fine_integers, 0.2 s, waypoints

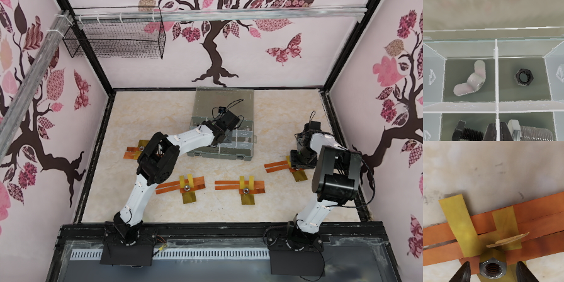R 303 -361 30, 6 0 -100, -6 -100 -1, 39. L 444 -28 58, 59 -3 -80, -7 -100 -1, 2. Camera -180 -25 995, 53 3 -85, 3 -100 -2
30270,-36088,3039,-31352,981,-930,3929,44366,-2784,5785,29723,-1168,9780,227

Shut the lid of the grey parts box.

30871,-36139,9018,-31356,1003,-1467,3990,44366,-2789,5784,29712,-1114,9774,0
